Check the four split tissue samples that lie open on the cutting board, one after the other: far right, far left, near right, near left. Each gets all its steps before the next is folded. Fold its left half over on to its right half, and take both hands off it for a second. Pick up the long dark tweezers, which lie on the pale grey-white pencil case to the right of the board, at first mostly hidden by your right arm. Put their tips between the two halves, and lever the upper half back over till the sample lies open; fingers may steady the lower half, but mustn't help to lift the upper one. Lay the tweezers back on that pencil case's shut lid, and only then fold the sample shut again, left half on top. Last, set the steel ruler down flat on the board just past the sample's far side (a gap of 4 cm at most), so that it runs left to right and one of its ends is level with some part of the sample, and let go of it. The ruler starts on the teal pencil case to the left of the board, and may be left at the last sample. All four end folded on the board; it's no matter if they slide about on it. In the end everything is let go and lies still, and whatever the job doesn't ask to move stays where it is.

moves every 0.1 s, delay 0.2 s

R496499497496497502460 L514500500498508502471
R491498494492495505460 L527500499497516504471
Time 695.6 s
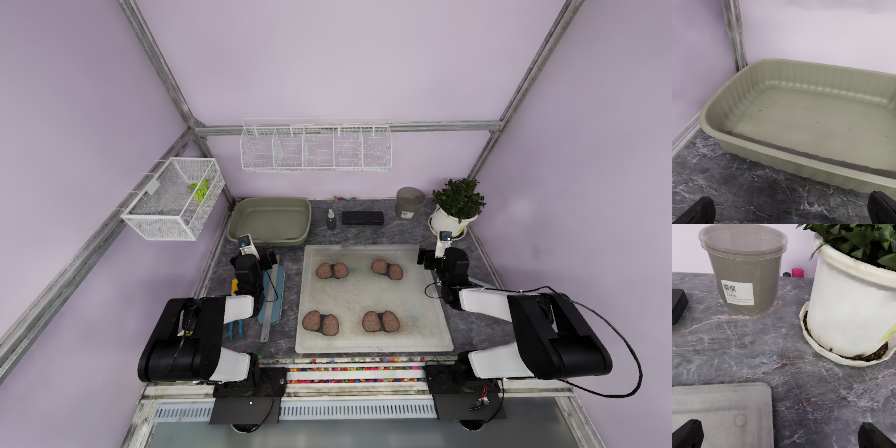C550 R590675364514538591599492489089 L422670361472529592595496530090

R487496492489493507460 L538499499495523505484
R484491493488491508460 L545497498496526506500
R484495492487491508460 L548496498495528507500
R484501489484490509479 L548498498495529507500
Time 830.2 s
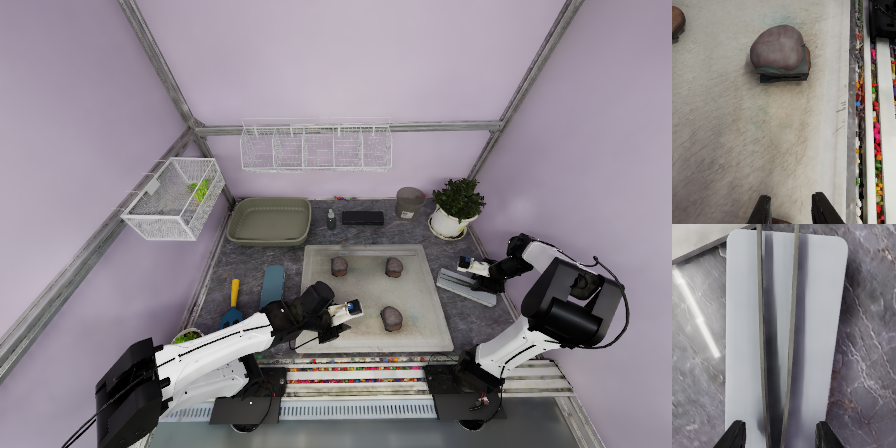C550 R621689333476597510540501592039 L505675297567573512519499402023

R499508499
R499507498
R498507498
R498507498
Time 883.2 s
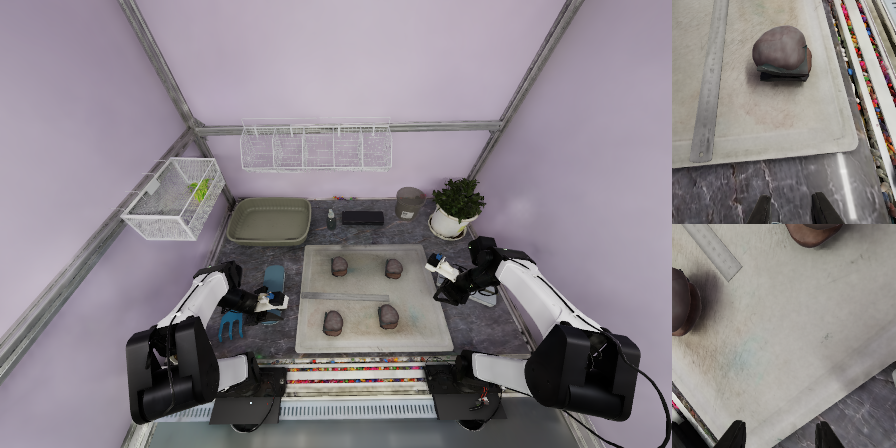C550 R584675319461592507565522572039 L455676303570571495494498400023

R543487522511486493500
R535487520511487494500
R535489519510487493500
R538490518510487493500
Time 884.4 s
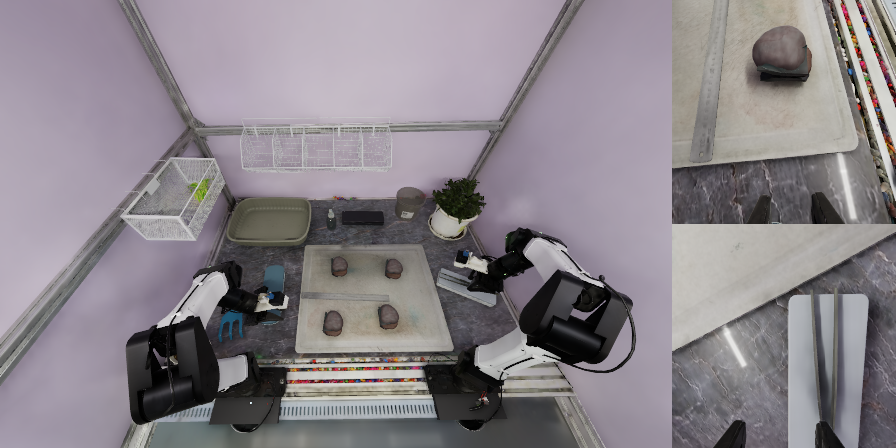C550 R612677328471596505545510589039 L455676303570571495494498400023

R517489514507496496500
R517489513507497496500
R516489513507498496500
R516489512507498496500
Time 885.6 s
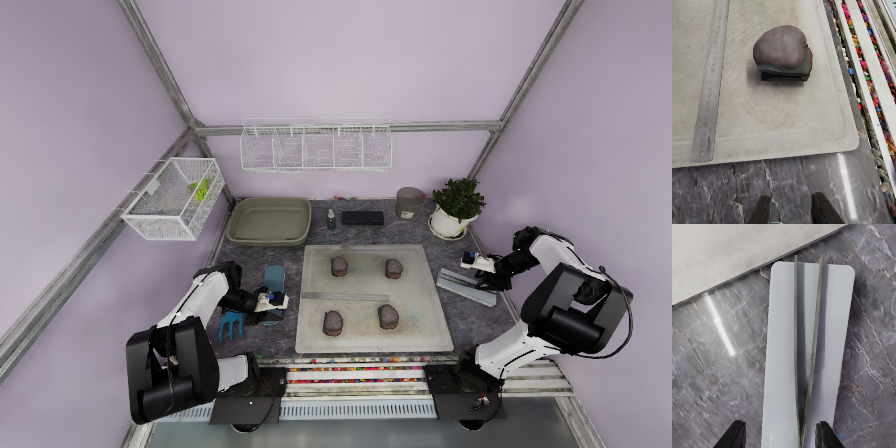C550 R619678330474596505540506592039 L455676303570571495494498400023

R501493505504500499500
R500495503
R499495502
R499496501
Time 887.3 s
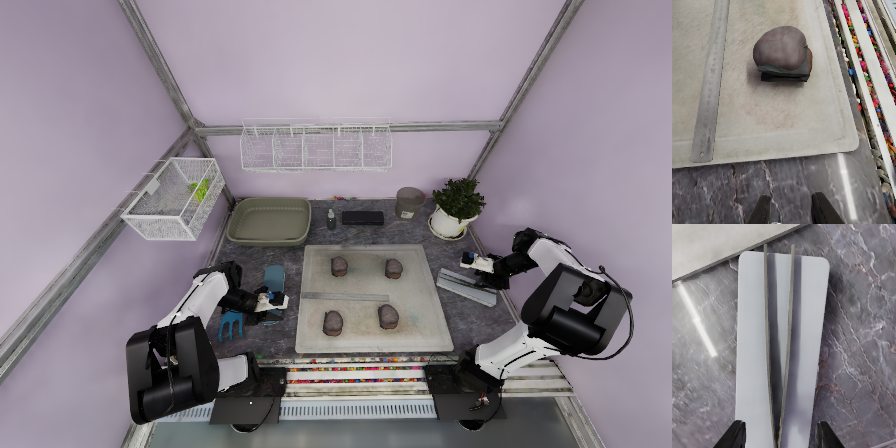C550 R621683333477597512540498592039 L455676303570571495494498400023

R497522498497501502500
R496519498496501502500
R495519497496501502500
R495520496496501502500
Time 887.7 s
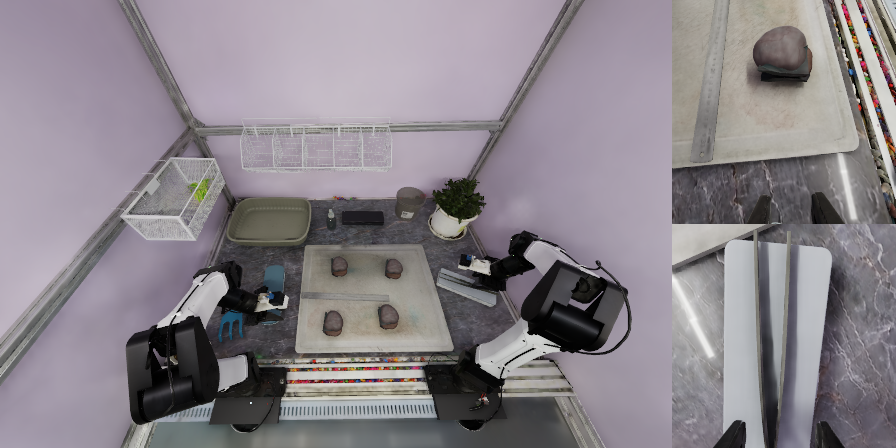C550 R621686334478597513540497592039 L455676303570571495494498400023

R495520495496501502500
R495518495496501502500
R495515496496501502500
R495513495496501502500
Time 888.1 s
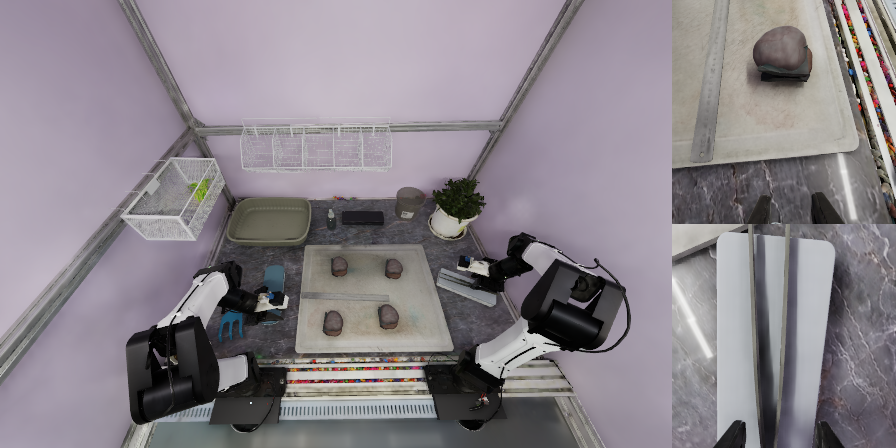C550 R621688334478597513540497592039 L455676303570571495494498400023

R494512495495501503500
R494513494495501503500
R494512494495501503500
R494510494496500502500
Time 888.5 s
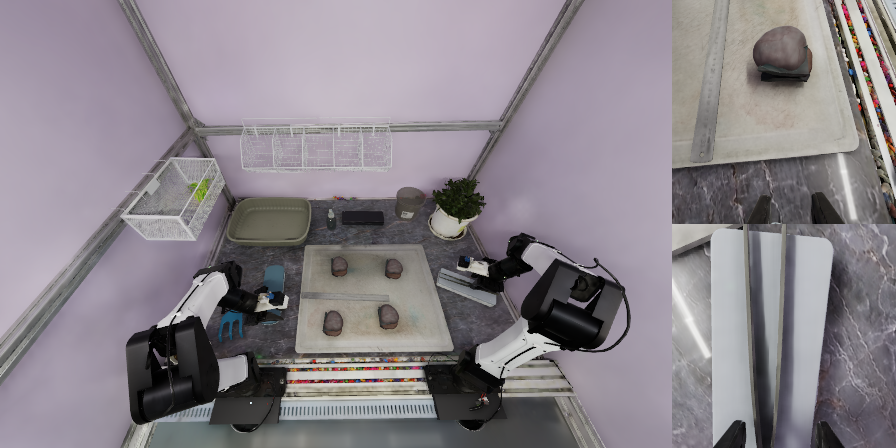C550 R622689335478597513540497592039 L455676303570571495494498400023

R496506497497500501500
R498502499
hold
hold
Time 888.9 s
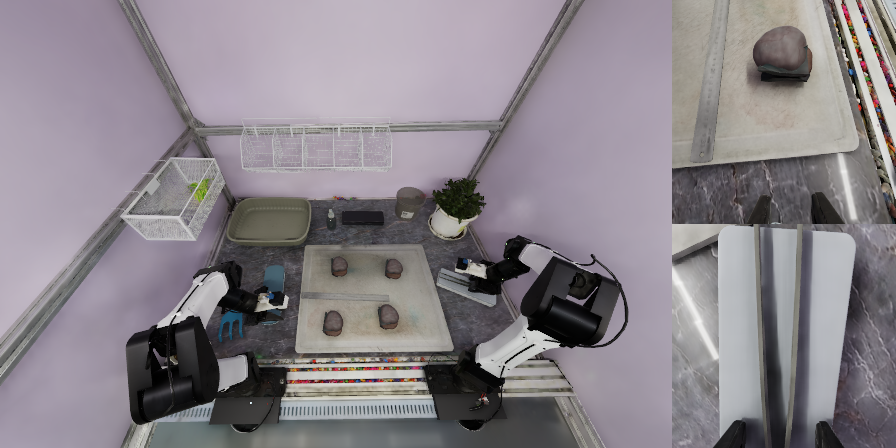C550 R620692333476597510541501591039 L455676303570571495494498400023

hold
R500500500500500500461
R500500500500500500461
R500500499499500500483
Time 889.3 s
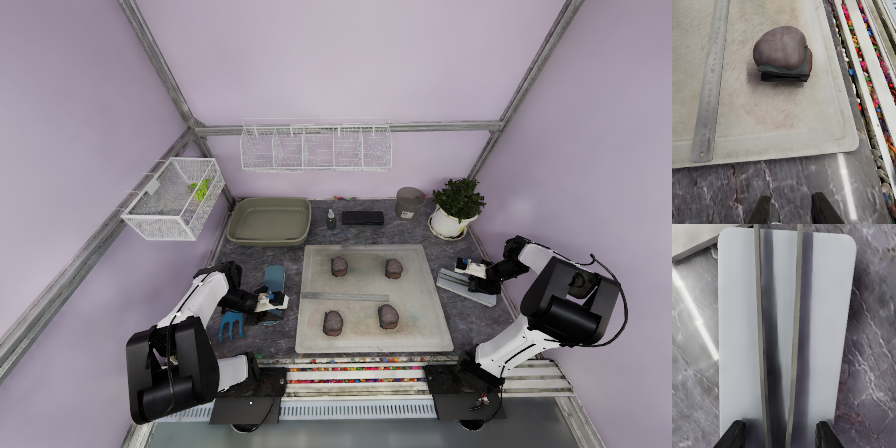C550 R620692333476597510541500591018 L455676303570571495494498400023

R500500499499500500495
R500500499499500500495
R500500499500500500495
R500487499
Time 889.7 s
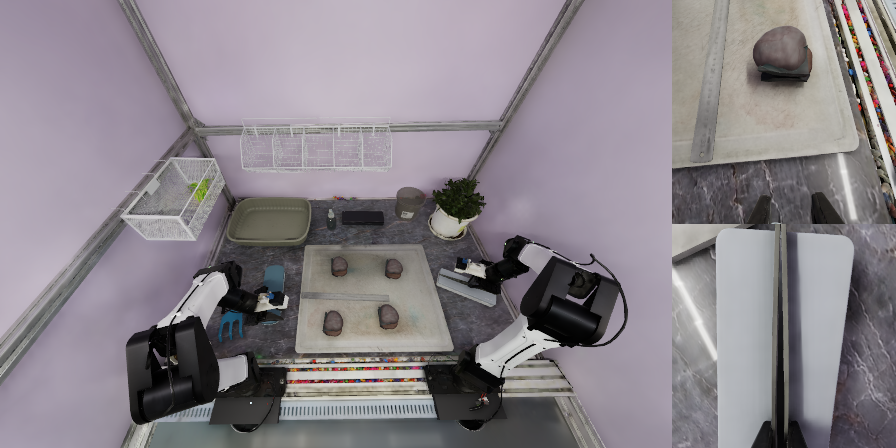C550 R620692333476597510541500591006 L455676303570571495494498400023

R500473499
R501449500
R501430501
R500441499
R496461493
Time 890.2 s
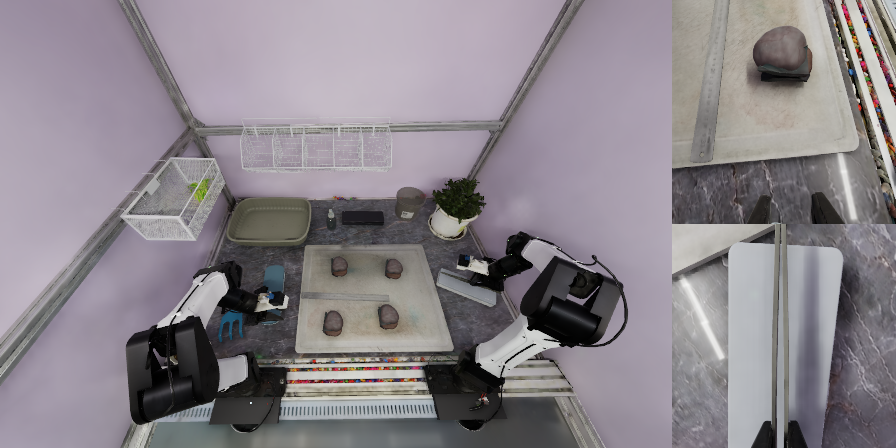C550 R621683335475596509541502591006 L455676303570571495494498400023

R494483489
R496491492
R499492496
R500492498
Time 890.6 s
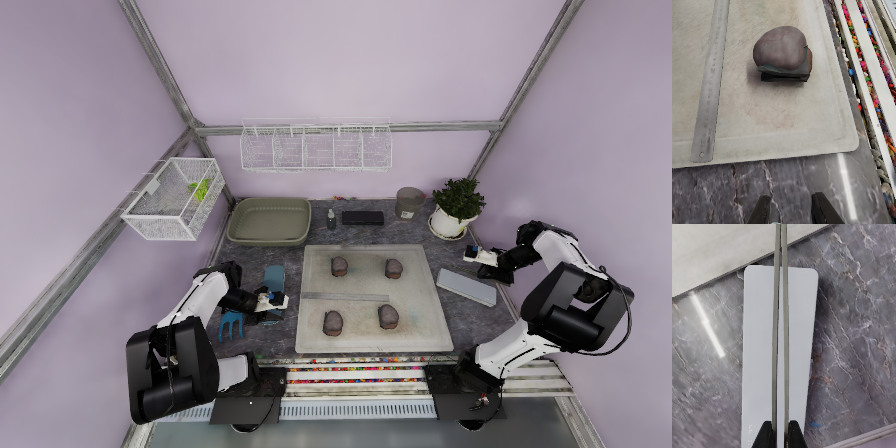C550 R620675334475596508541503591006 L455676303570571495494498400023

R501492499
R501493500
R501495500
R501498500
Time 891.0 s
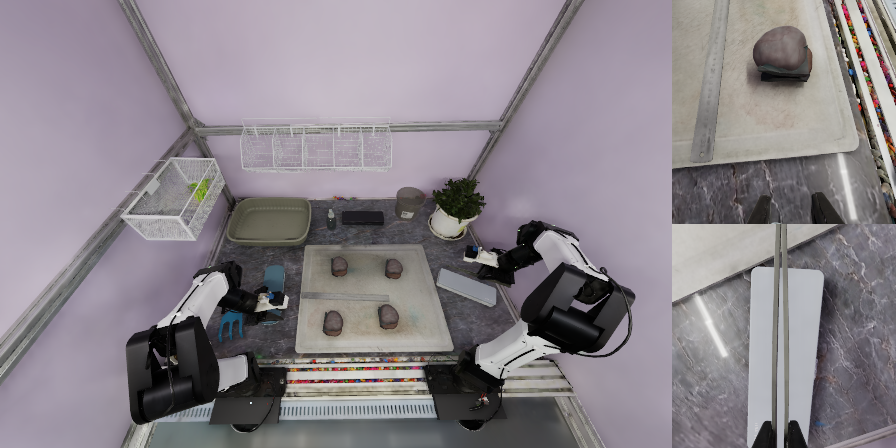C550 R620673333475596509541502591006 L455676303570571495494498400023

hold
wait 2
R488500493500500500495
R475500485499501499495
R464500479499503499495
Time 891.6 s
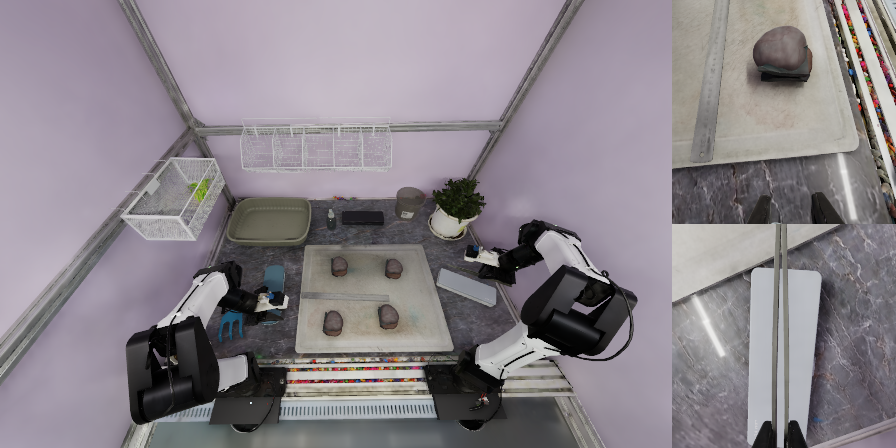C550 R620673333476597510541501591006 L455676303570571495494498400023

R471500485500503499495
R473502487500505499495
R472504486499506499495
R465505481499506499495
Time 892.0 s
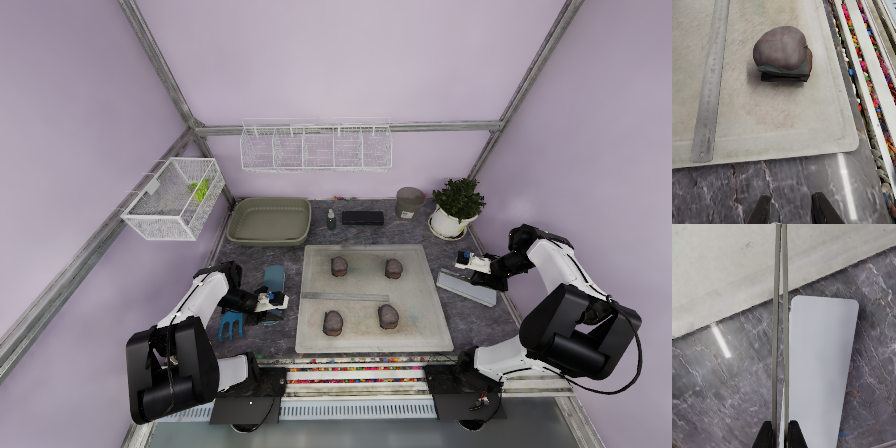C550 R608671325477597509541501591006 L455676303570571495494498400023

R473503487500506499495
R474502487500507499495
R472504486499508499495
R465505482498507499495
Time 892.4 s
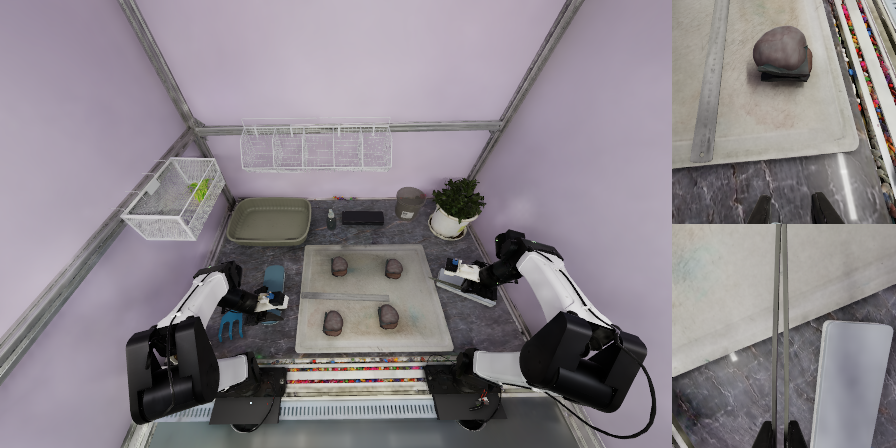C550 R597671319478597510543500590006 L455676303570571495494498400023

R474504486499507499495
R475503487499508499495
R472505484498509499495
R465505480498508499495
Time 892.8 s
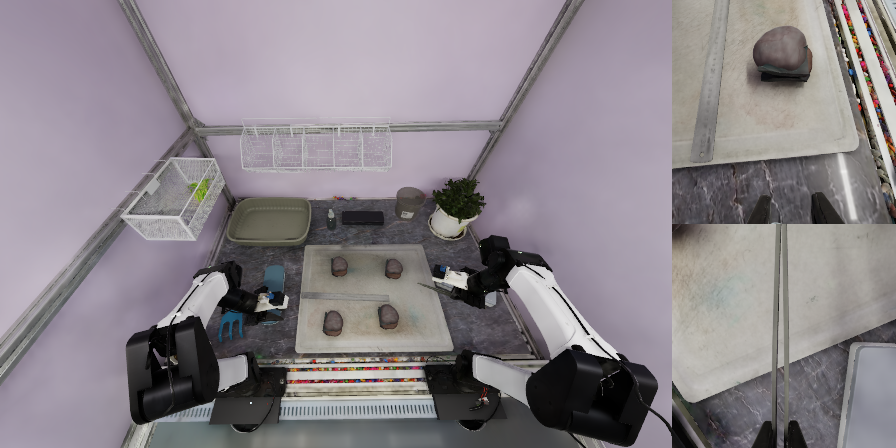C550 R589671314480597511545500589006 L455676303570571495494498400023

R474504486498508500495
R475503486498510500495
R473505484497511499495
R465505480498509499495
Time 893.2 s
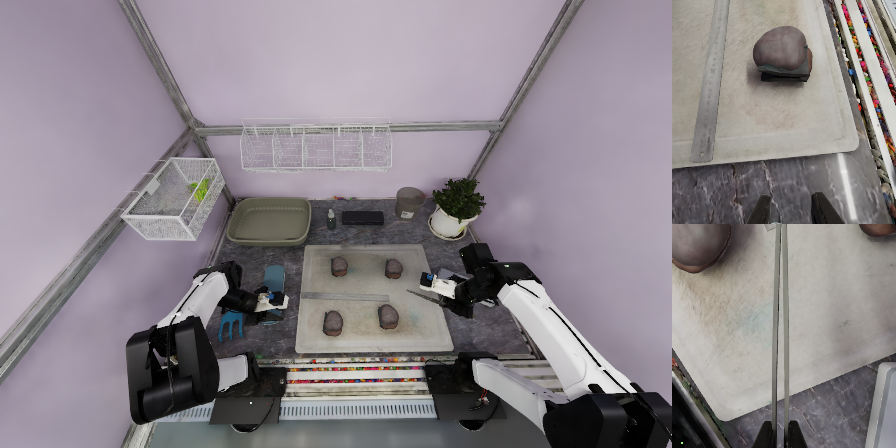C550 R578671309481598511547499589006 L455676303570571495494498400023

R474504486498510499495
R476504487498512499495
R473504486498513499495
R466504482499511499495
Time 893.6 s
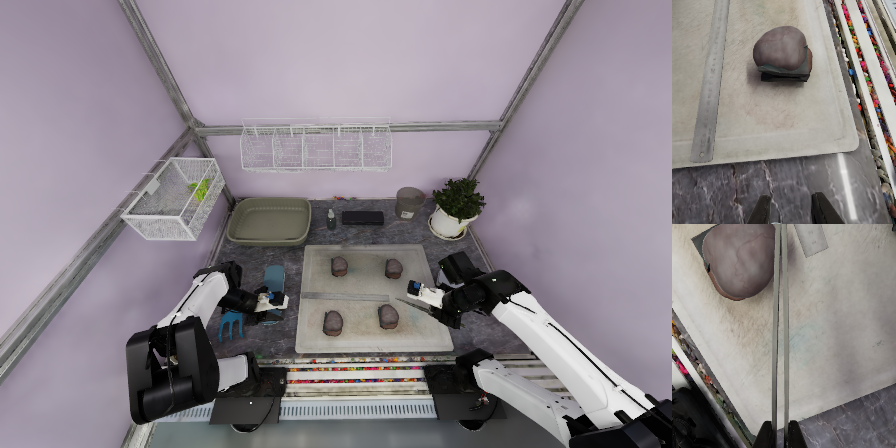C550 R567671301482598509548500588006 L455676303570571495494498400023

R474503489500511499495
R473503491500513499495
R470503491501514499495
R461503488501512499495
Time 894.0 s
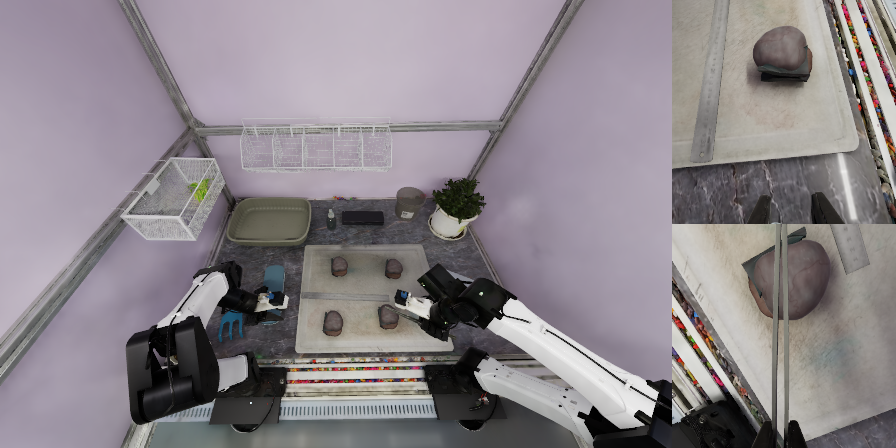C550 R559671294484598508550501587006 L455676303570571495494498400023

R468501494502511501495
R465499497503513502495
R461497496504513503495
R453497490503511502495
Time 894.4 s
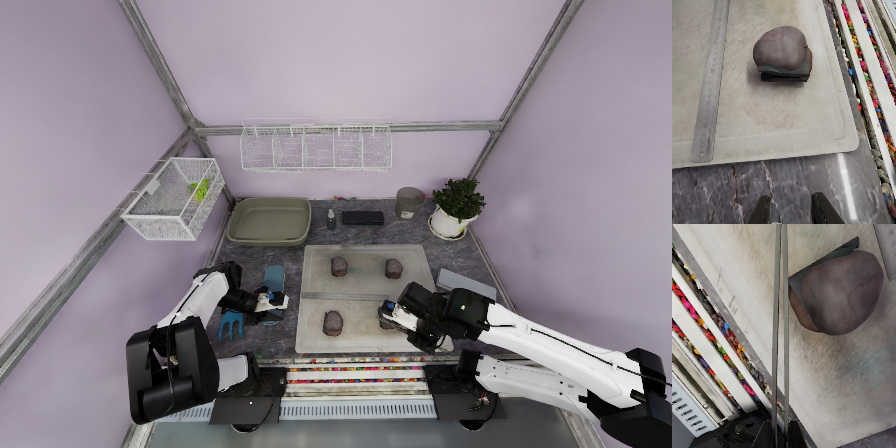C550 R550672288488599506553501585006 L455676303570571495494498400023

R461498494503510503495
R462504495503511504495
R461510493503511504495
R457513490503509503495
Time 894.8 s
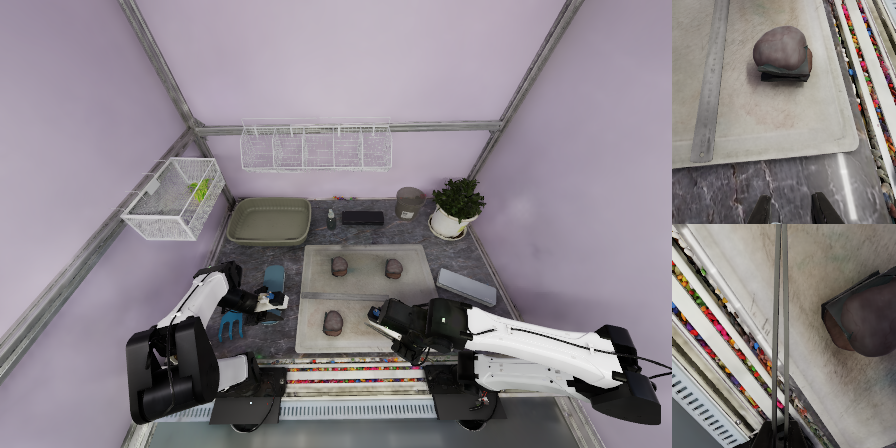C550 R539673282490599507557500582006 L455676303570571495494498400023

R460510493503508504495
R467512499503508505495
R473515502503507506495
R477518502503506505495
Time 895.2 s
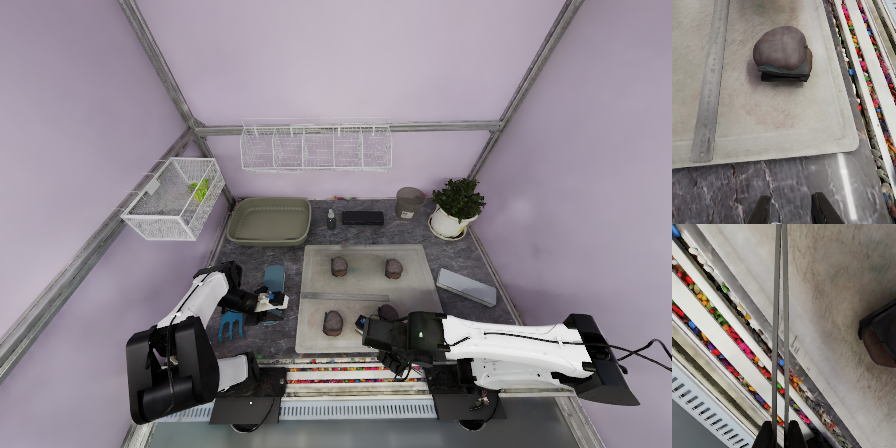C550 R532677277491599507560499580006 L455676303570571495494498400023

R481519502503504503495
R485519502502503502495
R486517502502503502495
R488515502502503502495
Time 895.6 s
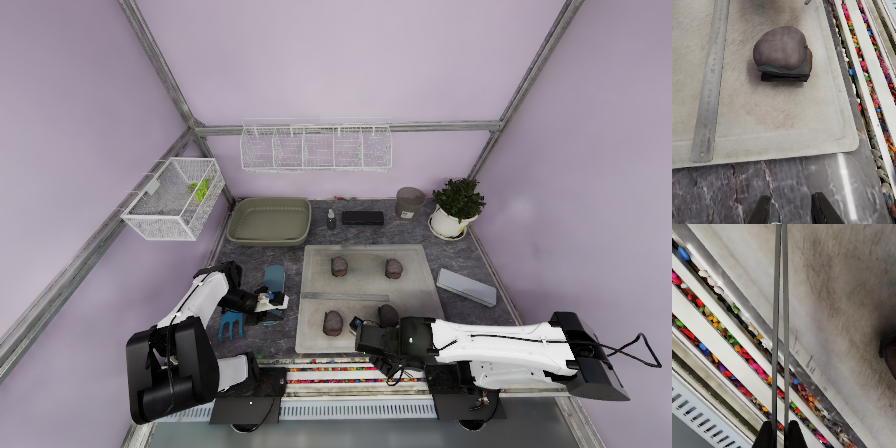C550 R528681277490599508562500578006 L455676303570571495494498400023

R488515501502502502495
R489515501502502502495
R490515501502502501495
R491513501502502501495
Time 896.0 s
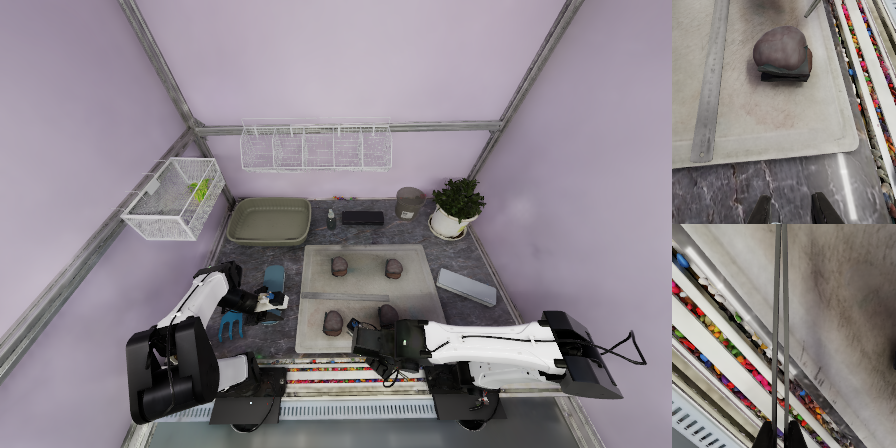C550 R527684276489599508563501578006 L455676303570571495494498400023

R492510502502502501495
R494508502503501501495
R495507503503501501495
R495507503
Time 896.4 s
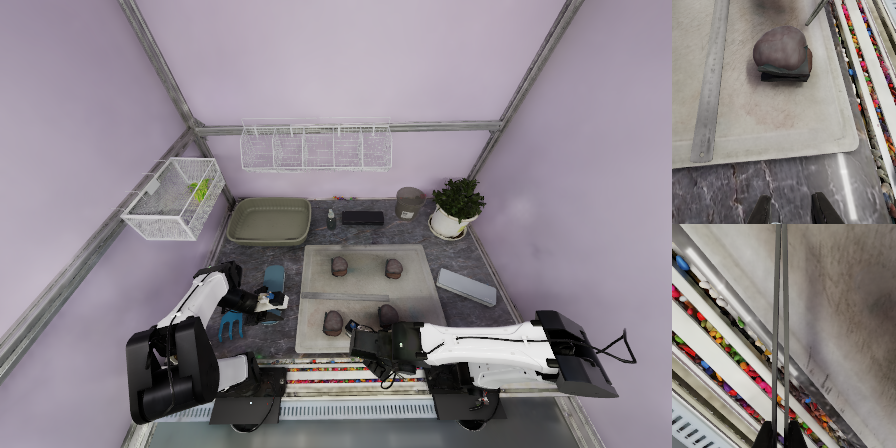C550 R526685276489599508563501577006 L455676303570571495494498400023

R495507503
R496506503
R497504502
R498502501
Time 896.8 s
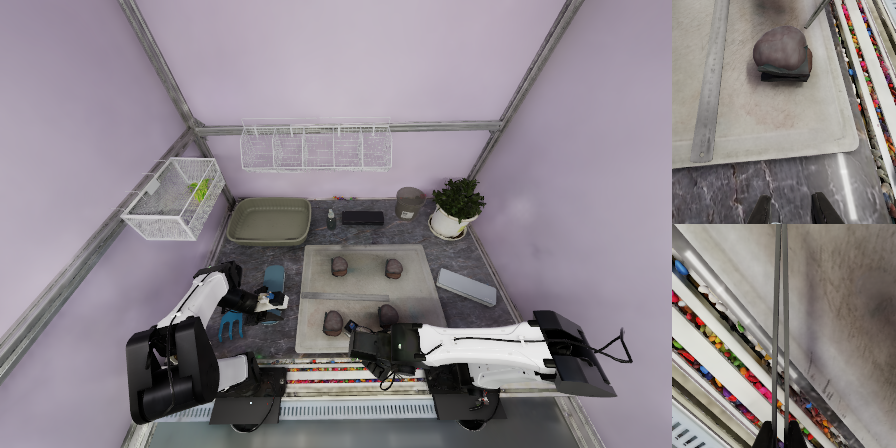C550 R525687276489599510564500577006 L455676303570571495494498400023

hold
hold
hold
hold
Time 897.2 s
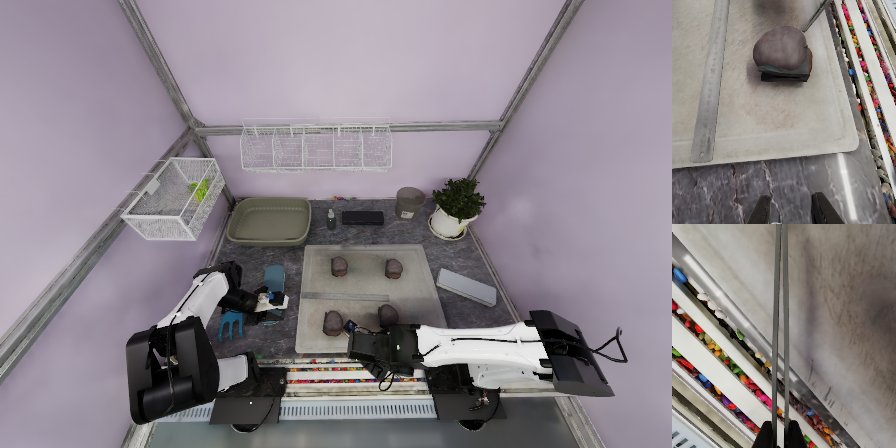C550 R524687277488599511564499577006 L455676303570571495494498400023

hold
R496499506
R491499511
R485498515
R478494517
R476490517499499503495
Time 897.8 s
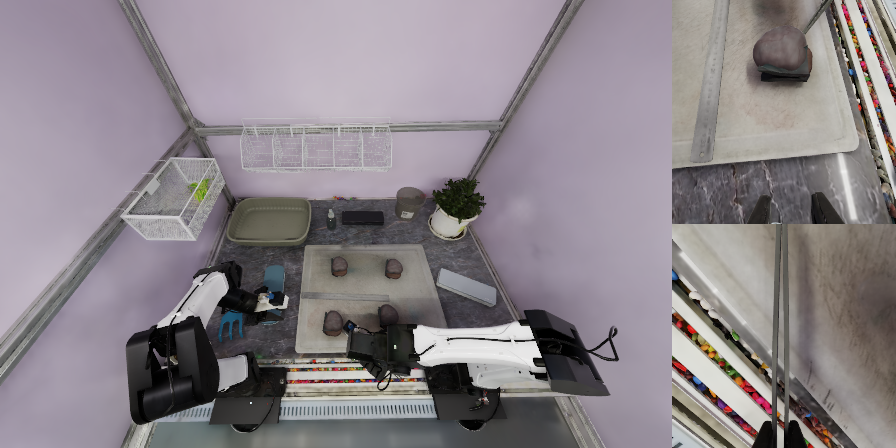C550 R524689278491599511564497577006 L455676303570571495494498400023

R477489515499499503495
R480487514499499503495
R483486511499498502495
R485483509
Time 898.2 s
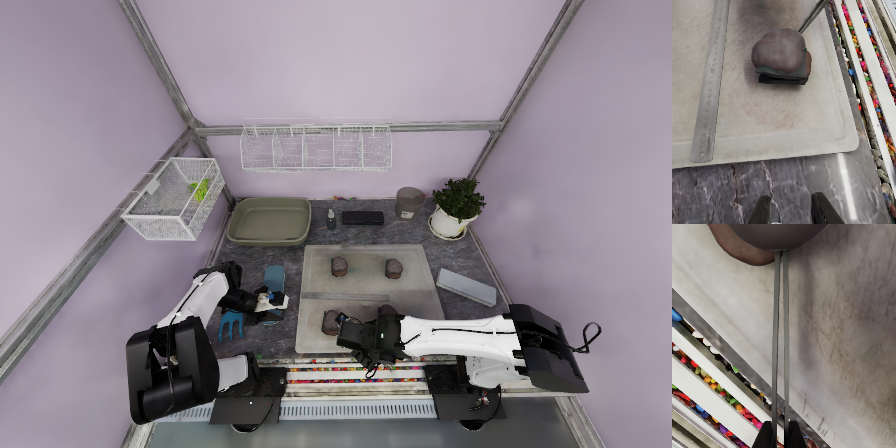C550 R517687283490599511565498576006 L455676303570571495494498400023

R484479508
R480477507499499503495
R477476507499499503495
R474480507
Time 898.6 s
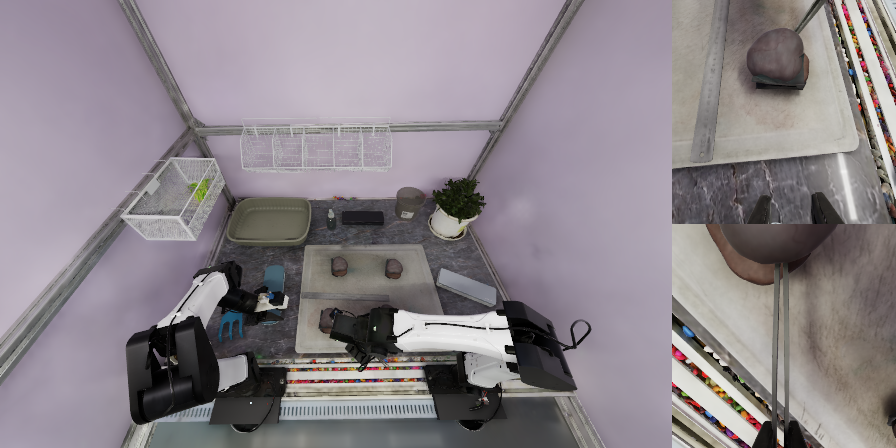C550 R514684285490599511564498577006 L455676303570571495494498400023

R472484507
R472488507
R472491507
R474491506
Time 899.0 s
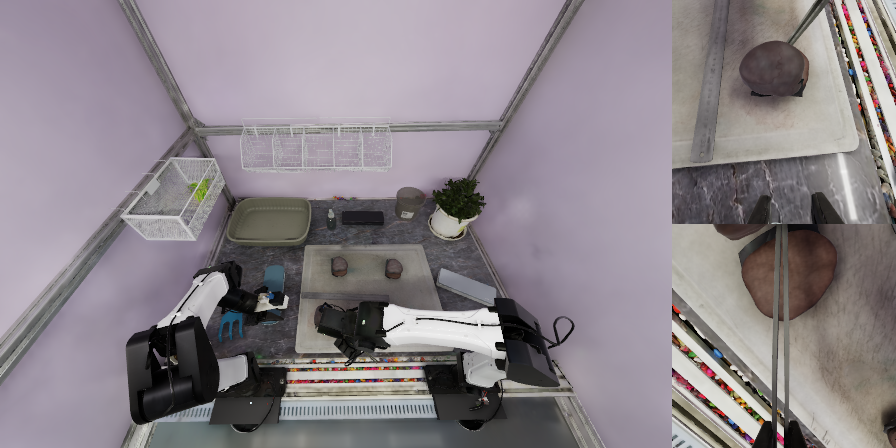C550 R505679287489599512564498577006 L455676303570571495494498400023

R475490506
R496484508
R516478510498497500495
R534474513498497500495
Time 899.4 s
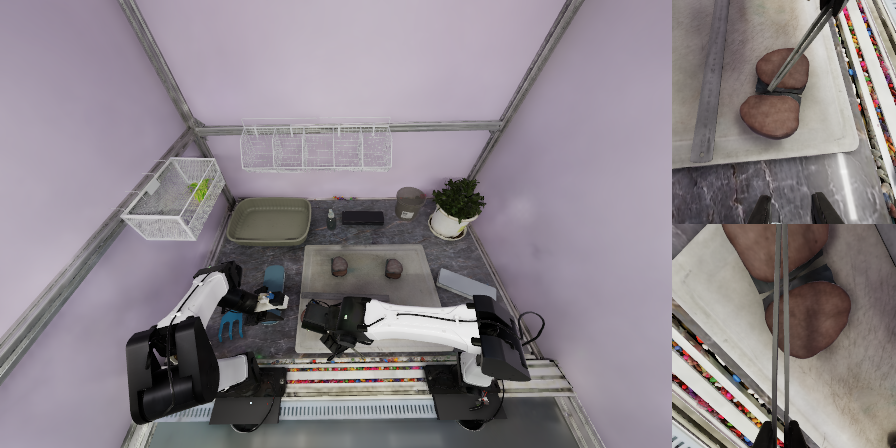C550 R498678289489599512564498577006 L455676303570571495494498400023

R530473510499497502495
R533477509499496503495
R535485509499495503495
R543491512499495502495
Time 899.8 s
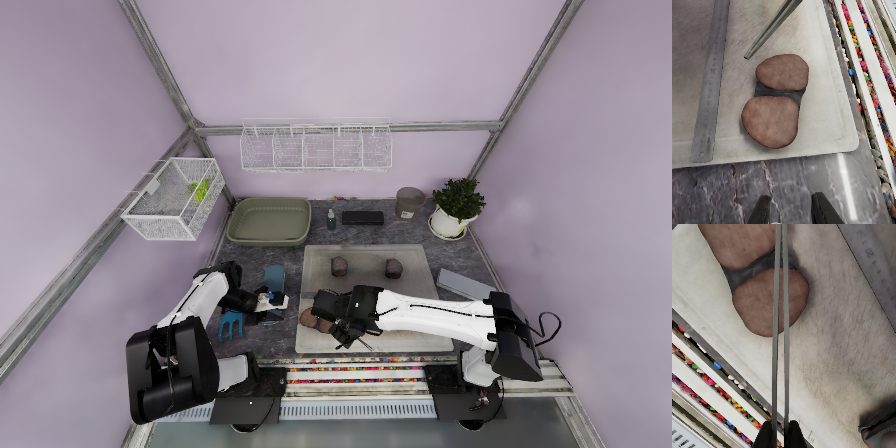C550 R506673293489599512563498577006 L455676303570571495494498400023

R533490511499495503495
R530489511500494504495
R531491511500494504495
R538494512500494504495
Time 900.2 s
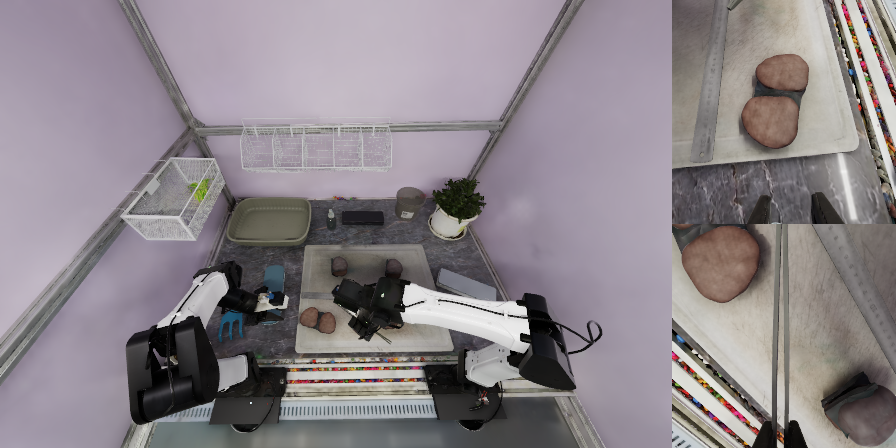C550 R518672297489599512562497578006 L455676303570571495494498400023

R530492510500495504495
R528492510500494505495
R529493510500493505495
R538495512499493504495
